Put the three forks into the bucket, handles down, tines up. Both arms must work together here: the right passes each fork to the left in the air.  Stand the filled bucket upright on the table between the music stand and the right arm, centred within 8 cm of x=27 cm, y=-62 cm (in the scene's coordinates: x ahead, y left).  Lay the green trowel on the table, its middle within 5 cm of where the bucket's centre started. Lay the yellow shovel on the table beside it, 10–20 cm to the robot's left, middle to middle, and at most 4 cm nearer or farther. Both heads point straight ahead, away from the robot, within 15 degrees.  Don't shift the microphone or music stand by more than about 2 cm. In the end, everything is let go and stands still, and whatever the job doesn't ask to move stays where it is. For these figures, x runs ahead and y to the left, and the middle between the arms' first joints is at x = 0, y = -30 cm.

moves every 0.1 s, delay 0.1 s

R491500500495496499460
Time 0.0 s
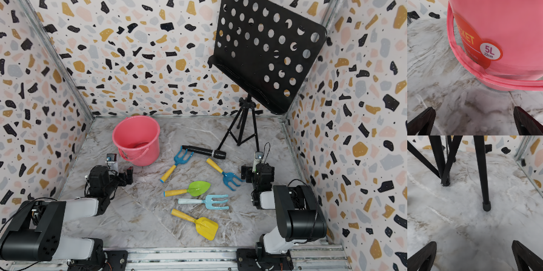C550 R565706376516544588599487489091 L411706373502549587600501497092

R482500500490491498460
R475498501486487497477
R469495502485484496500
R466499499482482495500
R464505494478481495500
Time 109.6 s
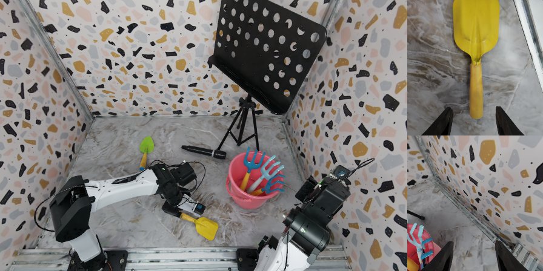C550 R595646319563546562571499429050 L482705321521597490459500409050

hold
hold
hold
L505510498
L510518495
L509518495
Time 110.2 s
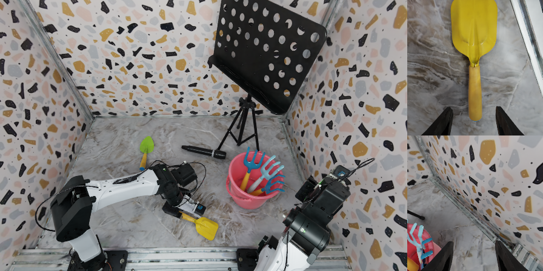C550 R595646319563546562571499429050 L484707320520597490457499410050

L507521496
L505521498
L504521499
L503521499
L502518500
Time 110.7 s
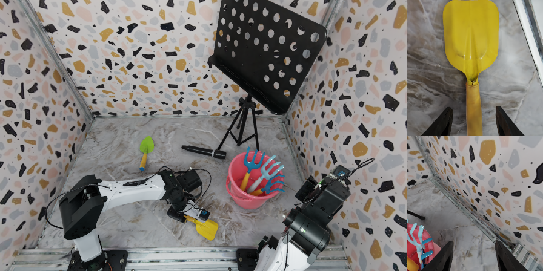C550 R595646319563546562571499429050 L487713318520597489457499410050

L501514500
L500513501
L500514500
L498514499
L498514499
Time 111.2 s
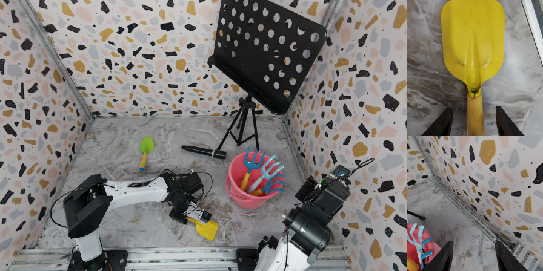C550 R595646319563546562571499429050 L488717318521597489457499410050

L498513499
L498510500
L496509500
L496507500
L495507500
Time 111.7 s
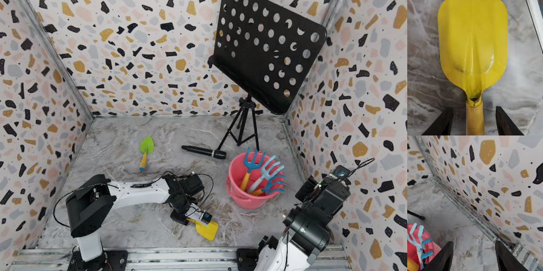C550 R595646319563546562571499429050 L489718318521597489457500410050

L495506500
L495506500
L496505500
L498503501
L499502502
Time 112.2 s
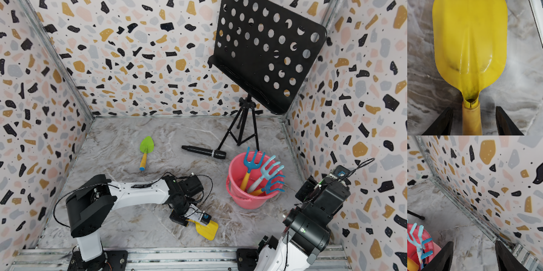C550 R595646319563546562571499429050 L488719318520597489458499409050

hold
hold
hold
hold
hold
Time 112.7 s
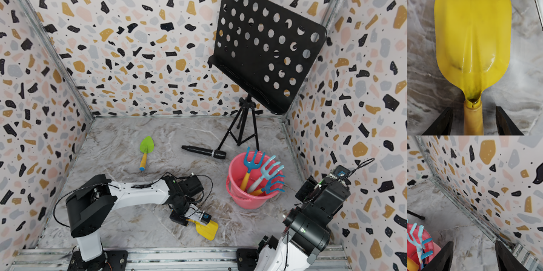C550 R595646319563546562571499429050 L488720318520597490459500409050

L499500499500500500460
L499500499500500500460
L500500500500500500468
L500499500500500500481
L500499500500500500481
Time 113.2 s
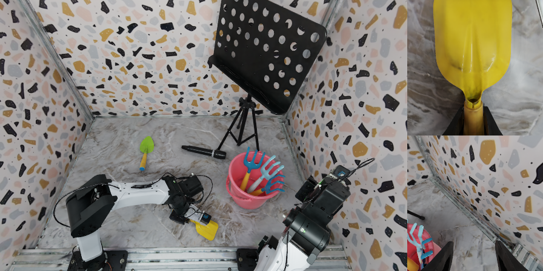C550 R595646319563546562571499429050 L488720318520598490459500409020

L500499500500500500481
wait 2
L499488500
L498477501
L495468505500497500490
L493461509501495499490
L487460515501490498490
L481462522502486497490
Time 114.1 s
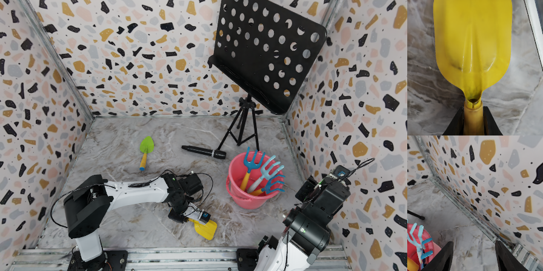C550 R595646319563546562571499429050 L485714319518598490461498408020

L474469527502482498490
L471475528502480498490
L468480528501479499490
L465484527501479500490
L464485527501479500490
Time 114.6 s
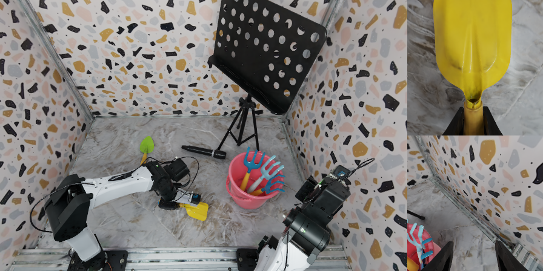C550 R595646319563546562571499429050 L474707329519598495486498401020

L464486527501478499490
L465486528502478499490
L465487528502478499490
L465488528502479499490
L465488527502479499490
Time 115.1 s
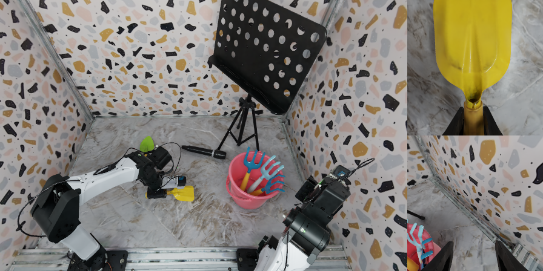C550 R595646319563546562571499429050 L460705340519598501515498401020

L465489527502478499490
L465489527502478499490
L465489528502478499490
L465489530503478499490
L466489531503478499490
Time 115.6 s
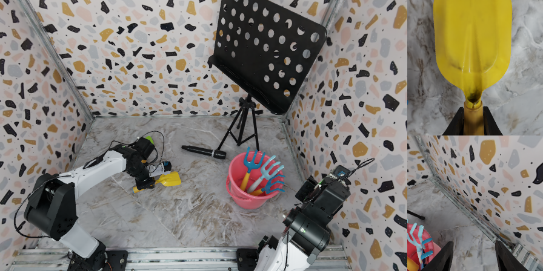C550 R595646319563546562571499429050 L445705350517598505543497410020

L467489534504478499490
L468490535504478499490
L467493535503478499490
L467495536503478499490
L466495537504478500490
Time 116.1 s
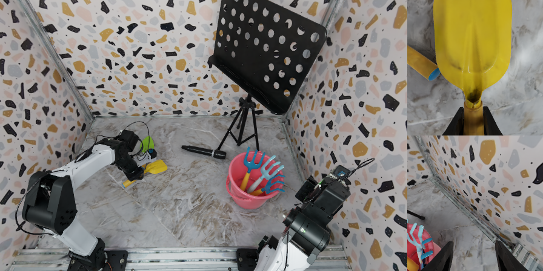C550 R595646319563546562571499429050 L431704360514599509567498426020

L466495538505478500490
L466496538505478500490
L465496539505478500490
L465497539505477500490
L464497539505477500490
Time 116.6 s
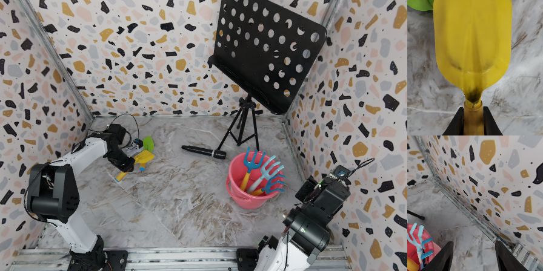C550 R595646319563546562571499429050 L418706371510599513585498447020

L464498539505477500490
L463498539505477500490
L463499538506477500490
L462500537506477501490
L462500537505477501490
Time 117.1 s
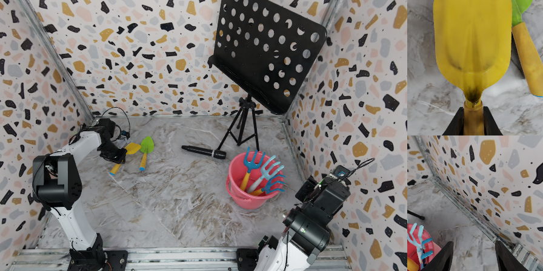C550 R595646319563546562571499429050 L405709382506599516596499473020

L465502536505478501490
L469504532505481501490
L477502523505486501490
L481503520505489501490
L483502520505491501490
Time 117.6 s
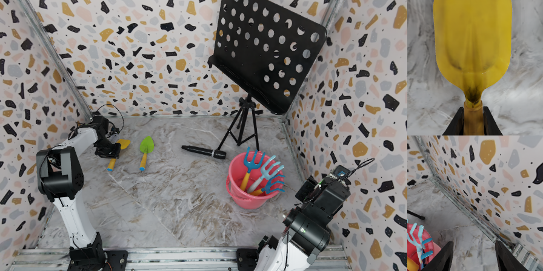C550 R595646319563546562571499429050 L396714390502599517600499494020

L485500519506493501490
L487502517505494501490
L490502514505496502490
L491503513505497502490
L492504511504498502490
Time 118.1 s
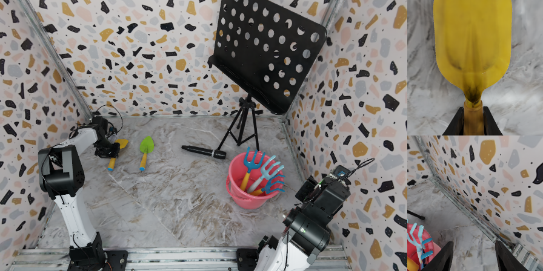C550 R595646319563546562571499429050 L394717392501598518600499499020

L493506509504498501490
L493506507503498501490
L494507505
L494506506
L494504506
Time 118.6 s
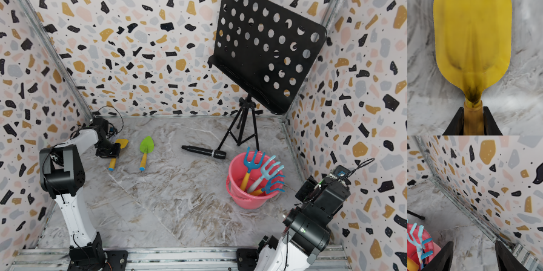C550 R595646319563546562571499429050 L394719393501598519600499500020

L494503506
L494501505
L494501504
L494501504
L494500504
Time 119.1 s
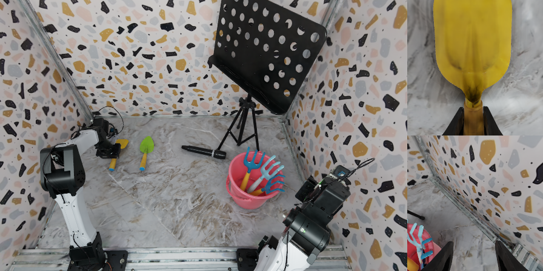C550 R595646319563546562571499429050 L394719394501598520600499500020

L494500504
L496500503
L498500502
hold
hold
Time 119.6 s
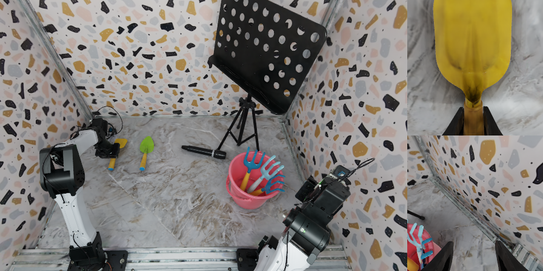C550 R595646319563546562571499429050 L393719395500598521600500501020

hold
L500499501500500500540
L500499500500500500540
L500499500500500500532
hold
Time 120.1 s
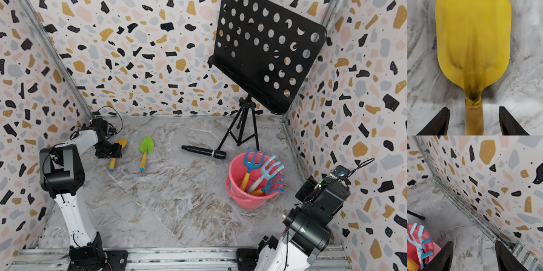C550 R595646319563546562571499429050 L393719395500598521600500501059

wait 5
L500489497
L500478494
L501467489
L501456486
L501447482
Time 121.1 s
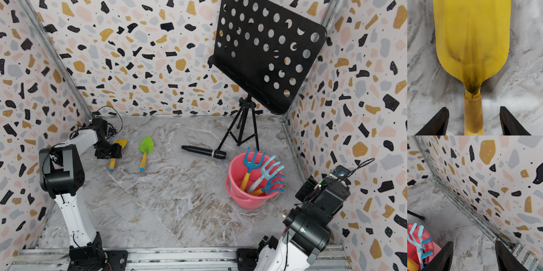C550 R595646319563546562571499429050 L393717392500598518600500501059

L501444480503500501500
L502449478
L502456477
L502463478
L502467479
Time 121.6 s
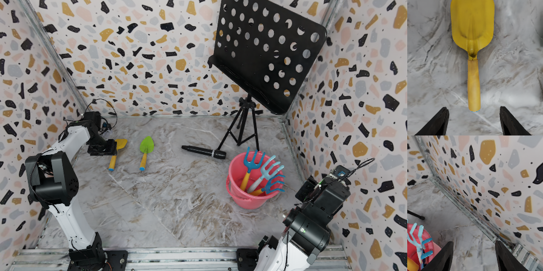C550 R595646319563546562571499429050 L394701386499598521600501501059

L501475485
L501481490
L500486494
L500487496
L500487497
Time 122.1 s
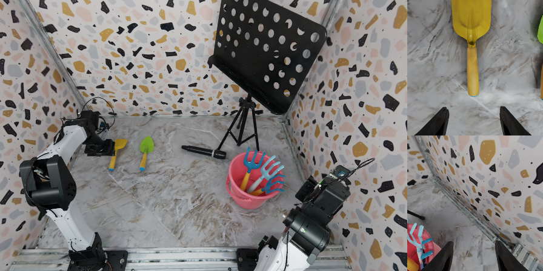C550 R595646319563546562571499429050 L394698382500598519600500501059

L500487498
L500488499
L500491499
L500496500
hold
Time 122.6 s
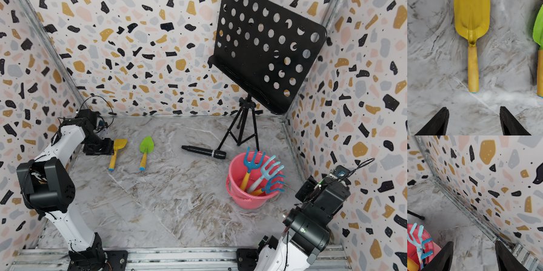C550 R595646319563546562571499429050 L394695382499598521600501501059

hold
hold
hold
hold
hold
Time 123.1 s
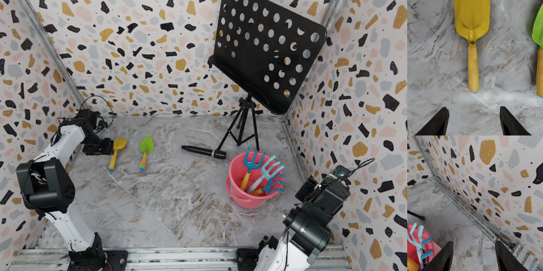C550 R595646319563546562571499429050 L394694382499598521600501501059

hold
hold
hold
hold
hold
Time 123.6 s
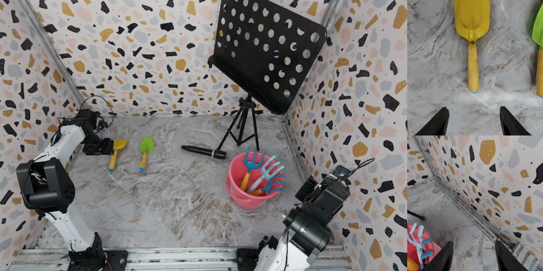C550 R595646319563546562571499429050 L394694382499598521600501501059

hold
hold
hold
hold
hold
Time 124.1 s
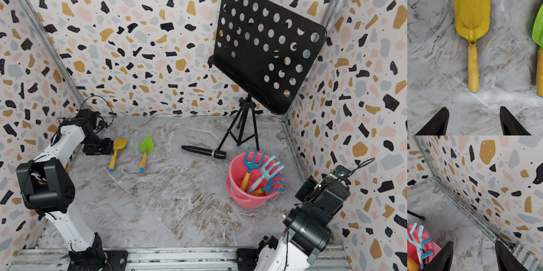C550 R595646319563546562571499429050 L394694382499598521600501501059

done
